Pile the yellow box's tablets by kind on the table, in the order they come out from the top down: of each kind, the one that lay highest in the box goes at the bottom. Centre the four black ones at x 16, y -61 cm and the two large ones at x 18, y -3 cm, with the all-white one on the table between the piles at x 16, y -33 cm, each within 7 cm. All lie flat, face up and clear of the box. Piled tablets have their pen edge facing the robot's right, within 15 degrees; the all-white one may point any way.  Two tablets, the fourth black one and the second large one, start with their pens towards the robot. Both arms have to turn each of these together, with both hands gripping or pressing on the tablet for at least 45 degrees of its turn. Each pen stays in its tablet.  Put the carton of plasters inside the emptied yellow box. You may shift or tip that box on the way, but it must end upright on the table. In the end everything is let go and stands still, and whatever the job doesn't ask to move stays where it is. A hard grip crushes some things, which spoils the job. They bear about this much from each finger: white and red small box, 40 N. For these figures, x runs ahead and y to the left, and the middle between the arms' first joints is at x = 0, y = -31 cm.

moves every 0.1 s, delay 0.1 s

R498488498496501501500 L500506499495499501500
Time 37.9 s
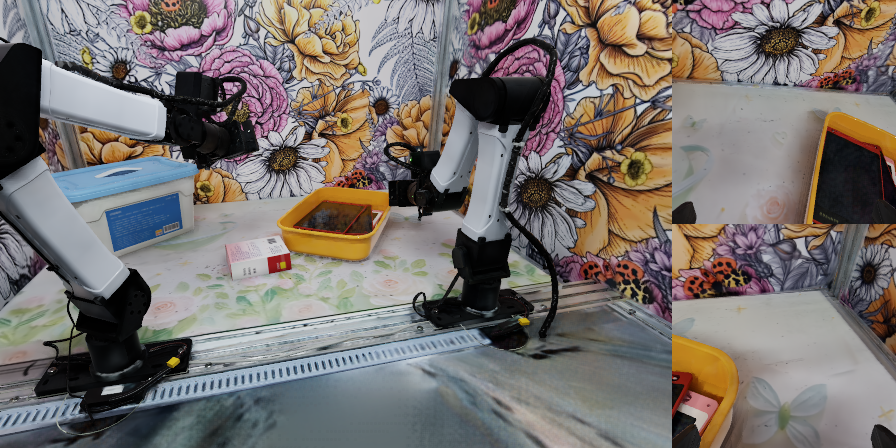C523 R554580489502524597600496499093 L445544452513534593596473497093

R495477495492501503500 L501512498489498501500
R489471491483504507487 L501522497480496502491
R483474487475506510487 L502524496475495502491
R481499479464508510484 L502527494471493503490
R486524471456509509491 L500533490468492503494
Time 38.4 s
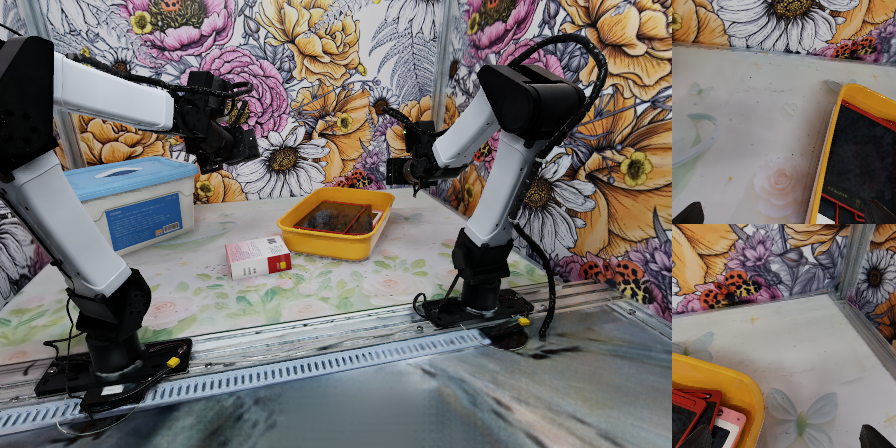C523 R548567489500534594600504499078 L446551451510552585597474504083

R489537465452510508486 L498537488466492504491
R490536463452511508490 L497539485465492505494
R486531462454510510486 L497538483465492505491
R484525460455509511491 L498536482465492505494
R483521459456509511486 L499535481465493504491
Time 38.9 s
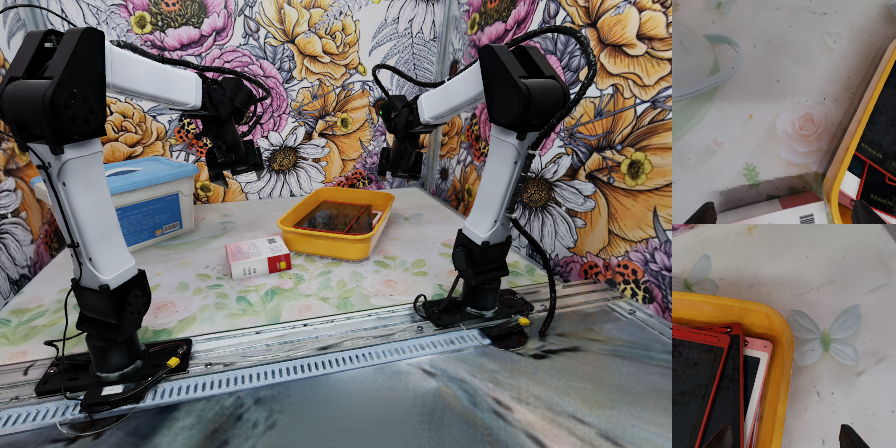C523 R541572483500575566598513485056 L447563450501582558597484521070

R481518459456509511490 L500535480465493504494
R484515461462508510490 L499529480469494503494
R487511464468506508495 L498523480474494503500
R494507470478504505500 L497512482483496502500
R498502480486503502500 L496503486490497502500
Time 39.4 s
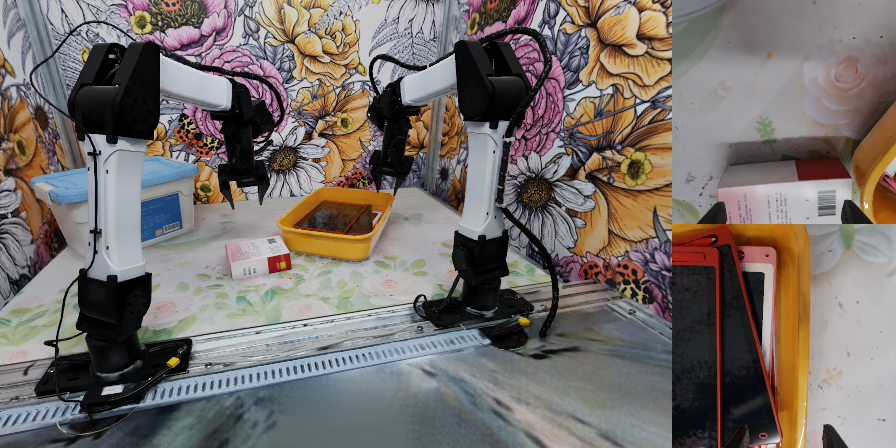C523 R534577473493595529594516471040 L449574447495597525595497530060

R500500486492502501500 L496498490494498501500
R500499492495502500500 L497497495497498501500
R500499495497501500500 L498497497
R500498496 L498497498
R501499498 L498498499
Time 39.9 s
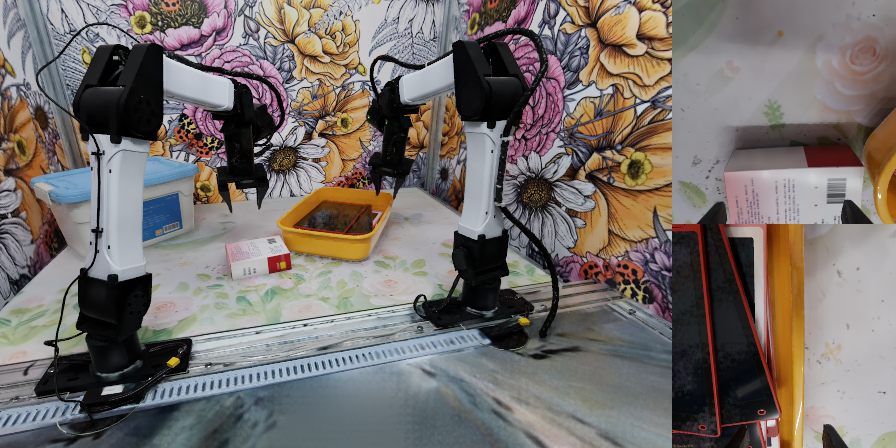C523 R533577470492597522593515468040 L448575444494598519595499532060

R501499499
L499501499
L498502499
hold
hold
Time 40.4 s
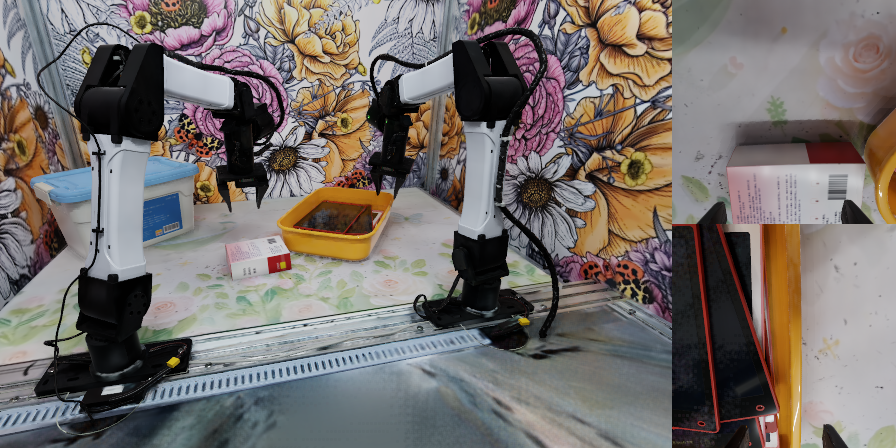C523 R534577469492598520593514467040 L448574444494598518595500533060

hold
R500508501 L498510503
R500517502500499500500 L497521505
R500525503500498500500 L496539507500499500500
R501531502500497500500 L494555507499498501500
R501540503500497500500 L496563506
R500547504501497500500 L499562507
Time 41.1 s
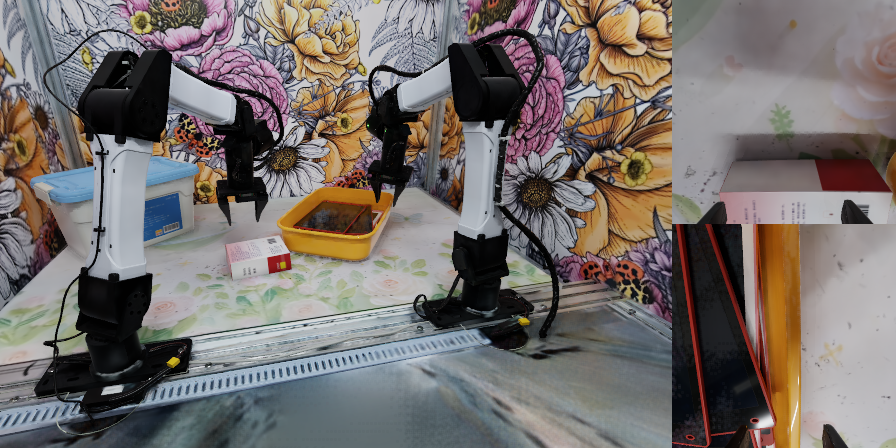C523 R534583469492598519594514467040 L446586444493599515594502534060

R500538505502497500479 L507540501504500499500
R499524505503497501479 L512519496506501498500
R498508507504497501476 L521505483505502498500
R498503506504498501487 L528500469504504499500
R500504502502498500487 L532495460503504499500
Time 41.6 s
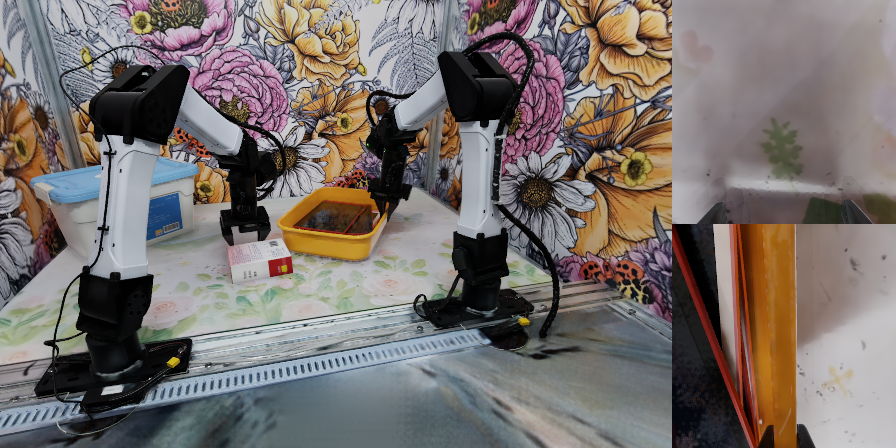C523 R534594469492598519594513469010 L448601441492599514594503534060

R501505501501499500492 L532491459504504498500
R494504496501504501492 L529492461504502498500
R487503491501509501493 L527494460503502499500
R476503482501518501493 L527495459503501499500
R466503474501524501493 L526496458502501499500
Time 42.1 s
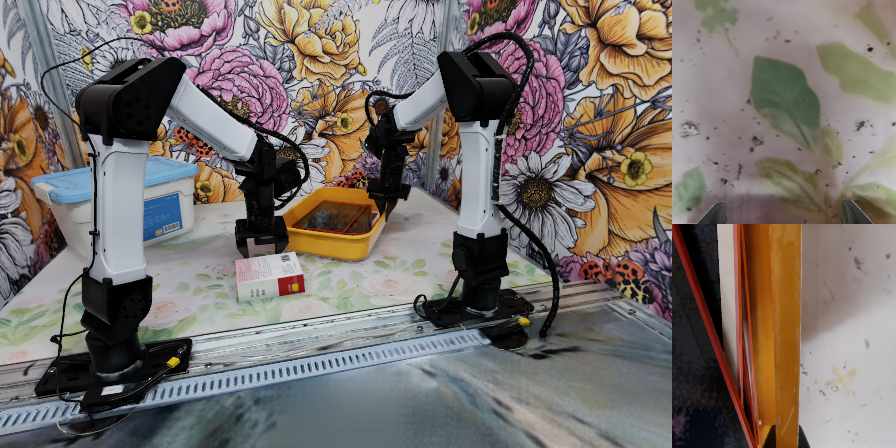C523 R532594469493598519593513467008 L461600425493598516596502527060

R460503469501529501492 L525496458502501499500
R458503468500530501492 L524496458502501499500
R458503468500531501492 L523497456501501499500
R459503470499530501492 L522497455501501500500
R466503475499527500493 L517497462
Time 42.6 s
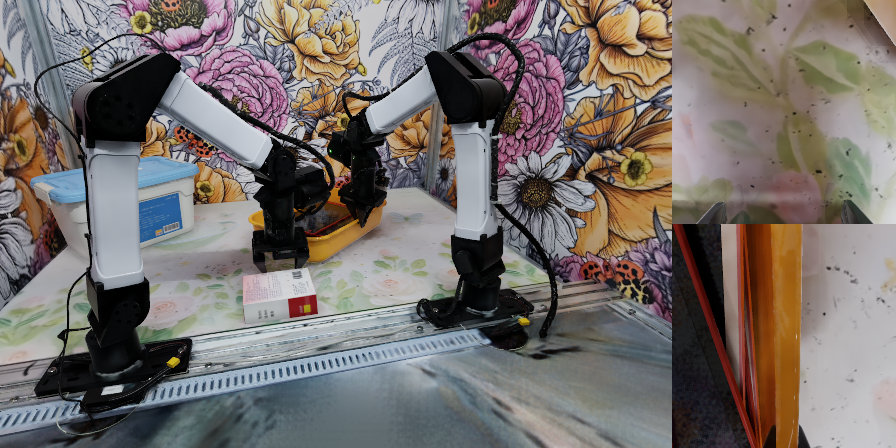C523 R515594460499597523580514442008 L474600409495598518598501521060

R473503479498523500493 L511497469501499500500
R487503485498516500493 L501492484
R496503490498511500493 L494487495
R502502492498507500515 L489464502501495500500
R503502493497506500515 L488441506502493500500
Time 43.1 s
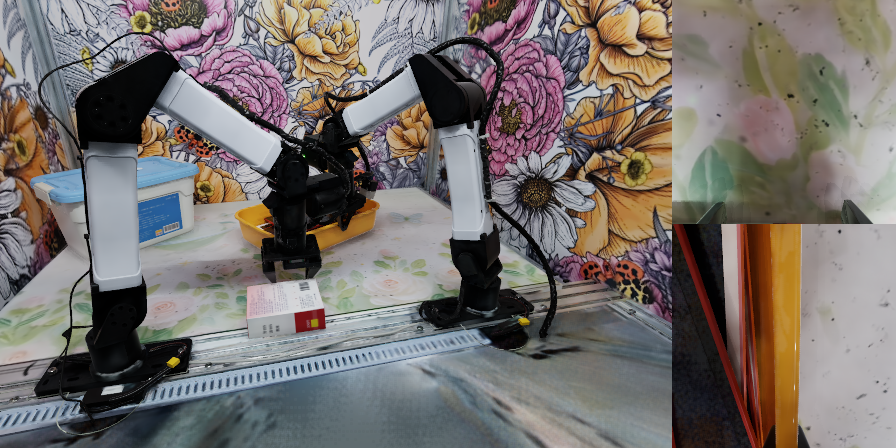C523 R505594455503597524568516428009 L479599401495598517598502521060

R503496493497505499530 L480429519504485500500
R503491495498502499519 L468431526504478501500
R503476500500498498510 L452452530502471504500
R503465503500494498500 L446469530501467506500
R504458514501482497500 L447481531501465506500
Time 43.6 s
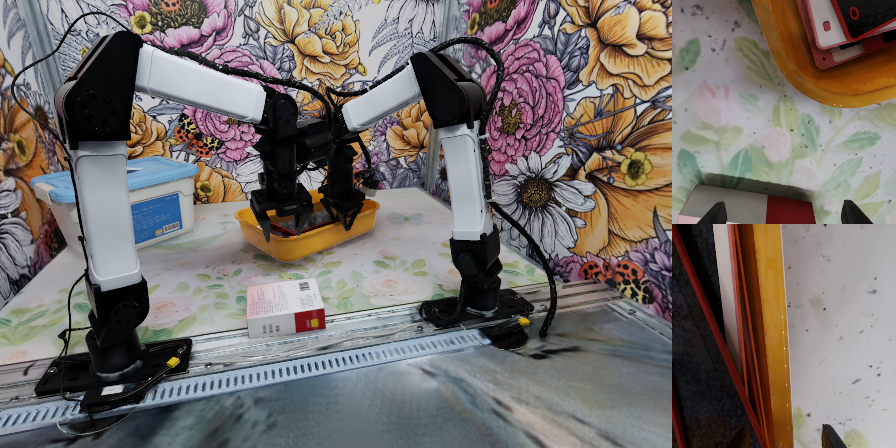C523 R505590455502597522564516425039 L473577413494597521589496545060

R506457524502470495500 L451486533502465505500
R510471531502460493507 L468495528501476505500
R510486534502455491507 L482499520500487504500
R507500534502451489507 L495502521499496503500
R503506534502449490500 L501502526
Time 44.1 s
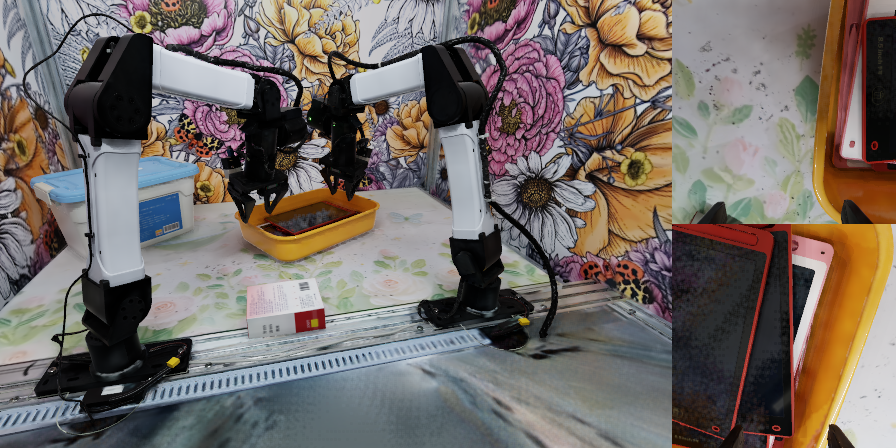C523 R505576466496596526585517450047 L461573426483597519569498572060

R499503537503449492505 L501502533
R497499540505449494500 L500502534
R495497542506448495505 L500502532
R495498541506448495500 L501502532499502502500
R495499541505448495505 L501503531499503502500
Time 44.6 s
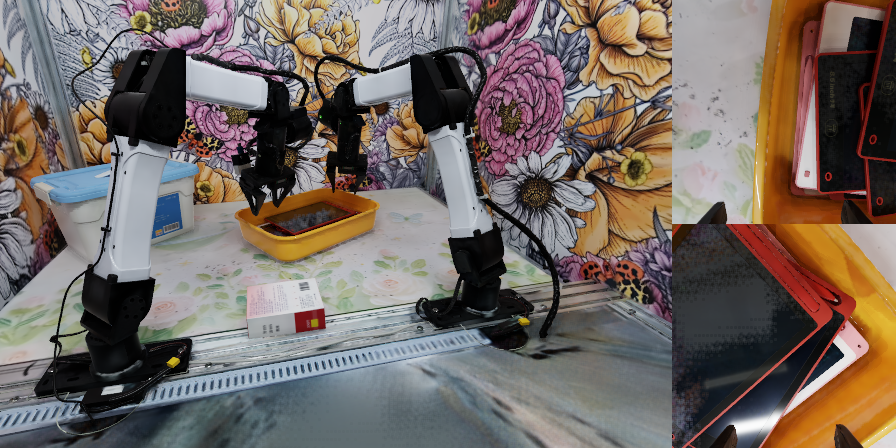C523 R507578480490597524600510502054 L463574441483597520567497574060

R496501539505448495500 L501503531498503502500
R498502530503455495500 L500503525498503503500
R499502521502461495500 L499503519497503502500
R498502509501473497500 L497503506497503503500
R498501501500482498500 L496502500497502502500
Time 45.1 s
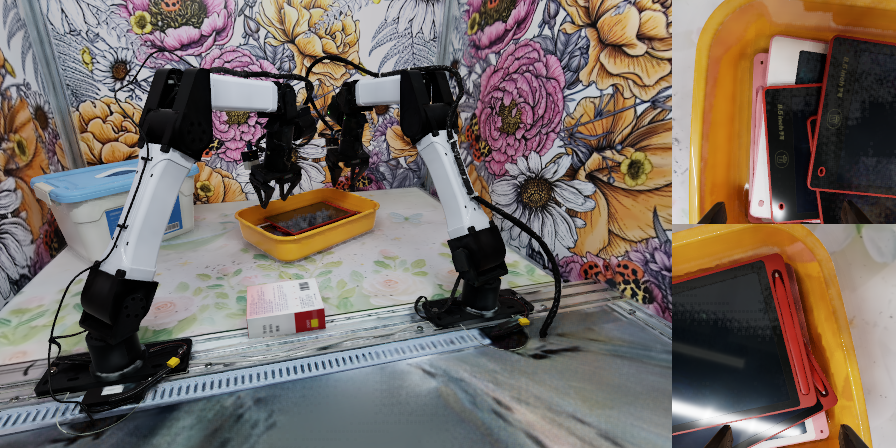C523 R507577495483596522587504549058 L465575454483596521567496574060

R499502497500489499500 L497501496497502502500
R499501499500492500500 L497501497498502502500
R498501501500494500500 L498501498498502502500
R499501501500496500500 L498502498498502502500
L498501498
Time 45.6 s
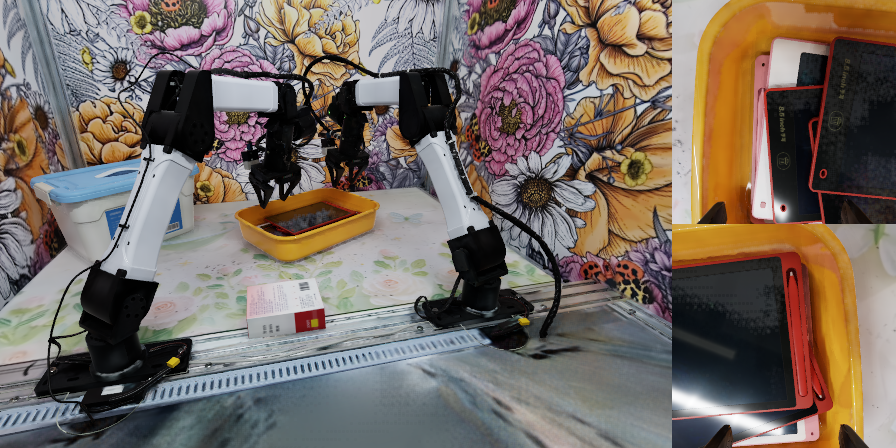C523 R506577495482596520581503559058 L464575454482596520568498574060

R500502501 L498501499
hold
hold
hold
hold
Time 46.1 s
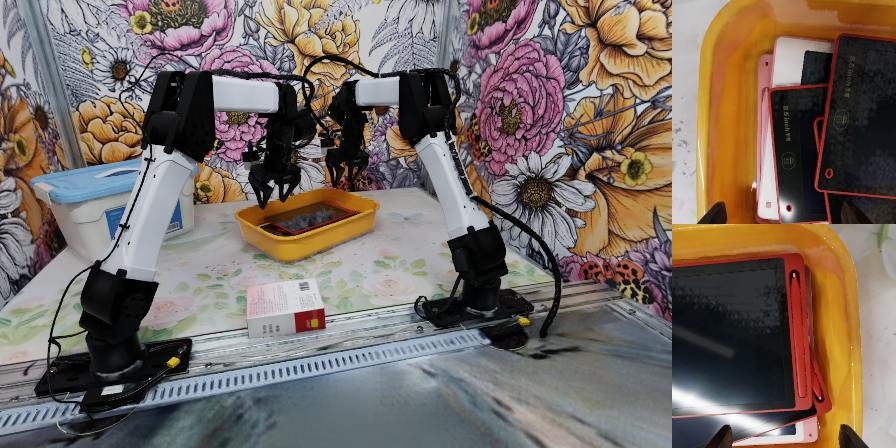C523 R506578495482596519580503560058 L464575453482597518569499573060

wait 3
R495509508503500502500 L499507515504503496500
R491518515506501504500 L498514531508505492500
R488526521507501505500 L497522543511508489500
R486527524509501506500 L499524548513509486500
R487529521508501505500 L507529537511509488500
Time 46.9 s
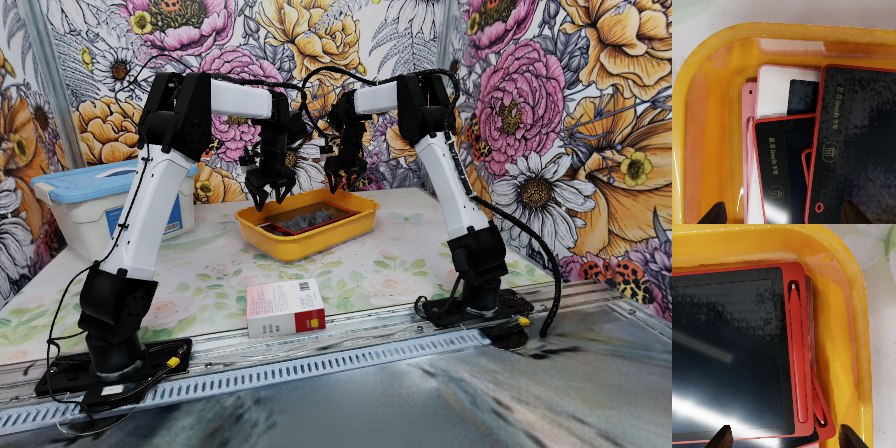C523 R505584498480595522580503561058 L460580460485596523570494571060

R491535514506501504500 L514533524509507491500
R493532509504501503500 L517531513506506493500
R495527507503501502500 L516527508504504494500
R494517507503501503500 L515520507504504495500
R495511506503501503500 L513516505503503495500
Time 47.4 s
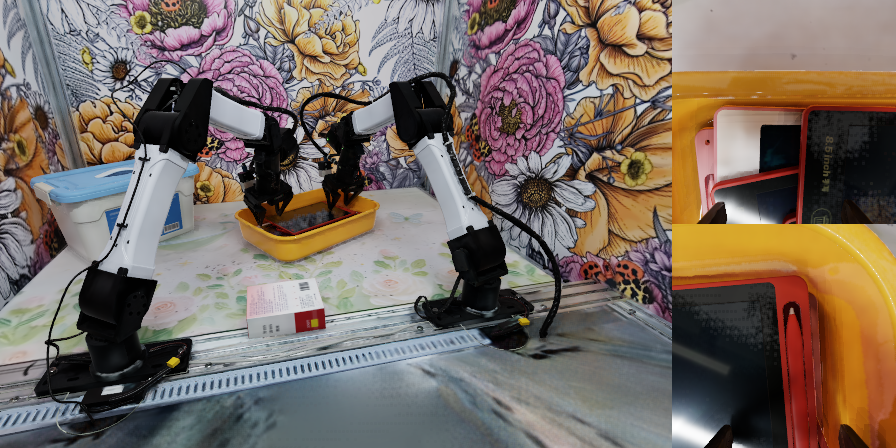C523 R503596501477594526579502561058 L459592467492595530573485567060

R496512502 L512515503502503496500
R497515497499501502500 L512515502501502496500
R500515495 L511513501500502497500
R502515494497502499500 L510510499500502497500
R504515493497502498500 L510508498500502497500
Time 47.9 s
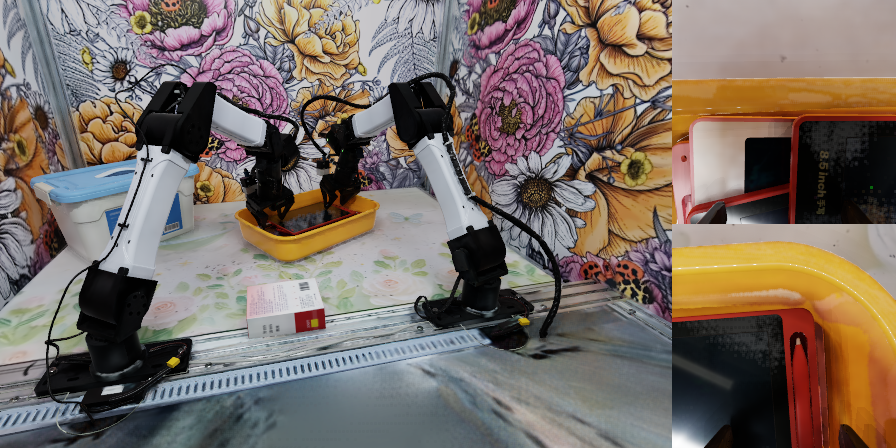C523 R500597503472591529579505561058 L459595469493595532573483567060

R505515492497502497500 L510507498500502497500
R505515492497501497500 L510507498500502497500
R506515491496501496500 L510507497500502497500
R506515491496501496500 L509507497500502497500
R506515490496501496500 L509506497500502497500
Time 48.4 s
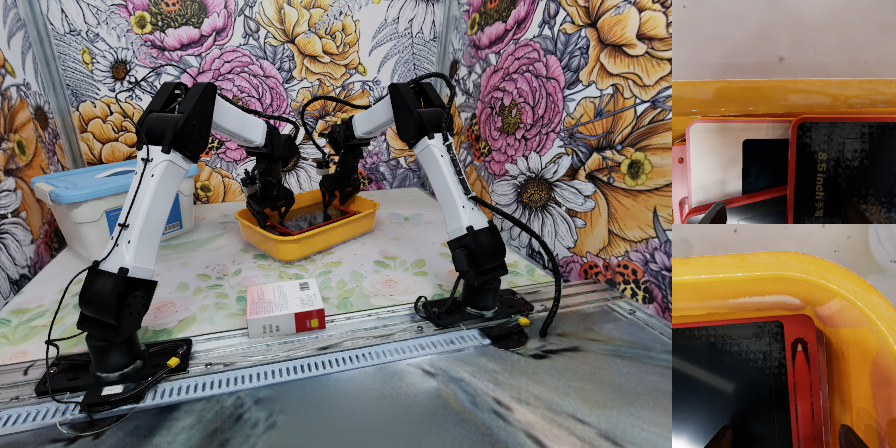C523 R499597504471591530579505561058 L459595469493594533573483566060

R506514491496501496500 L508506497499502497500
R507514491496501496500 L508506497499502497500
R502511486494499499500 L509504498500502496500
R498508481491497501500 L511502499501502495500
R493507475489494504500 L513501501502502494500
R489506471488492505500 L514500503503502493500
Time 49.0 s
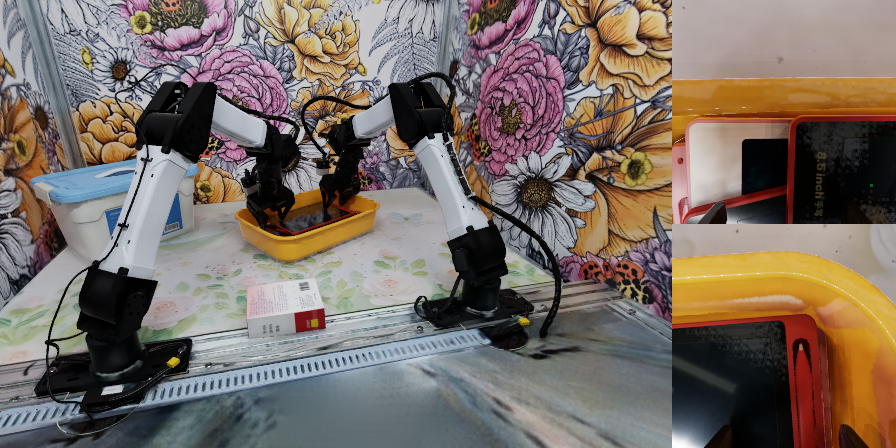C523 R499597503469591529579507561058 L459595469493594533573482566060

R487505469488492506500 L518499506504503491500
R485504470488492506500 L521499508505503490500
R483502468488491507500 L525497511507503488500
R481501464486489508500 L528495513508504487500
R479500463486489508500 L529491514509504486500
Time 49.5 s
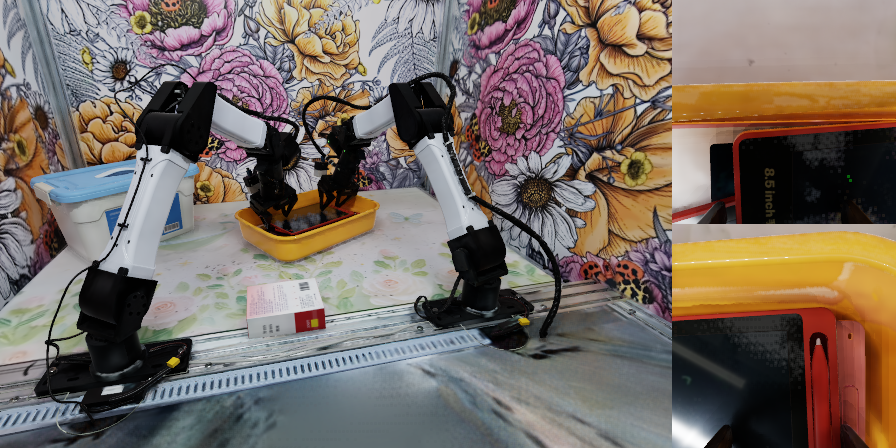C523 R496597500462590522575516565058 L462595472498592539573475564060

R478498461485489509500 L531487515510504485500
R480493464485490509500 L533477516510504485500
R482488466484491509500 L534468518510504484500
R481478467485491509500 L534454517511504484500
R479469470486491510500 L533441516511505483500
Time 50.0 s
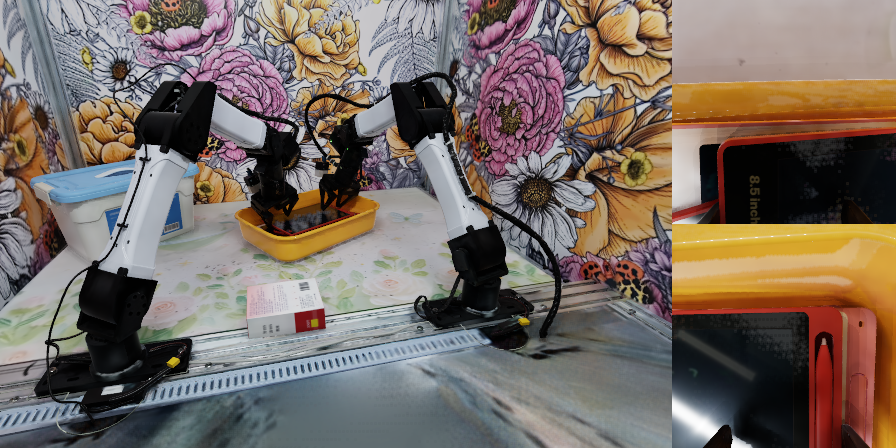C523 R498596497461591516573520565059 L463594472500592539573473563060

R475455473489491512500 L530426517513504484500
R474444473490491513500 L528415517514503484500
R472456472490491513500 L526424516514503485500
R471471470490491512500 L526436514514503485500
R471486467489491511500 L525449512513503486500
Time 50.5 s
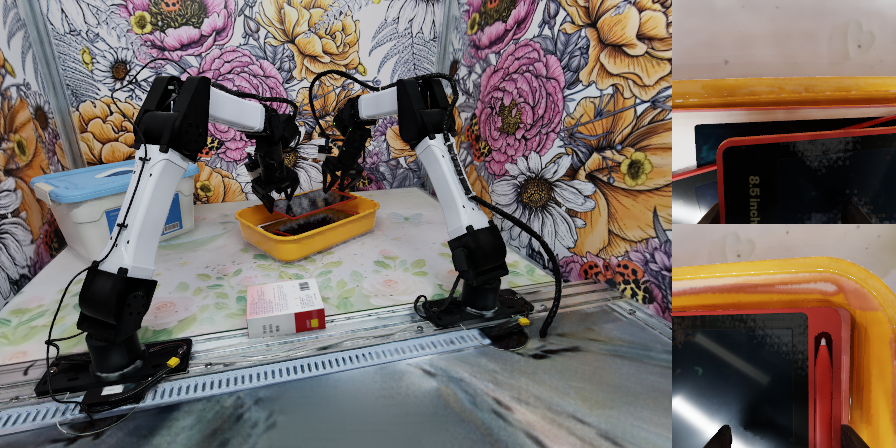C523 R499584499460591514573523564059 L464584473503592539572471563060

R472490468490491511500 L526454513513503486500
R471489471491491511500 L526454516514503486500
R471489473492491511500 L526453517515503486500
R471489475493492511500 L525454518515503487500
R471488476493492511500 L525456519515502487500
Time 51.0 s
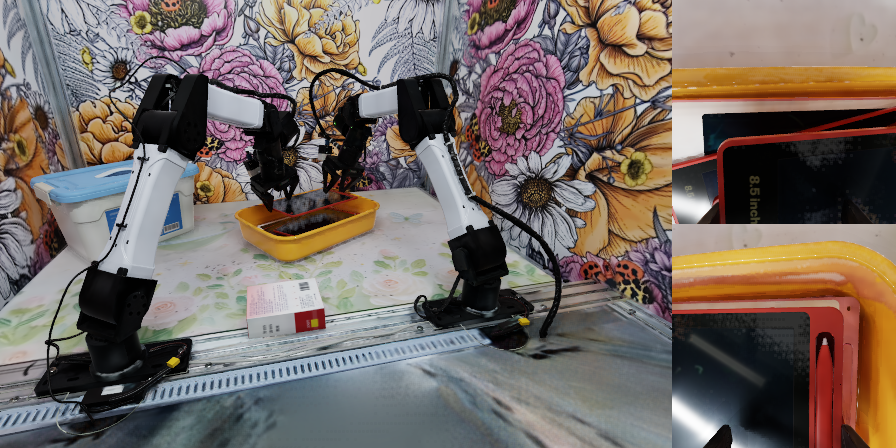C523 R499584497460591510573525563059 L464582472504593537572472563060

R471488476493492511500 L525458519515502487500
R471488476493492511500 L525459519515502487500
R470488476494492511500 L525459519515502487500
R473475476494492513500 L524447511515502488500
R476462475495492514500 L523434504515502489500
R496460463496495514500 L540433494515506489500
